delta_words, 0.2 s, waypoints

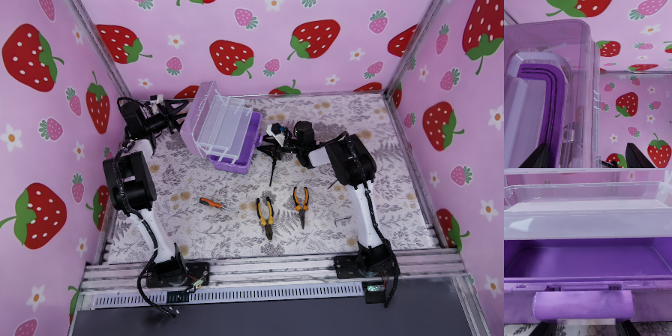R 13 923 636, -95 18 24, 24 1 97, 45. L -248 757 671, 81 5 58, 5 -100 2, 59. Camera 971, -2 87 49, 100 3 0

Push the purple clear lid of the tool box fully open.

R close 10 L left 7 down 4 tipnear 14 tipright 10 open 1
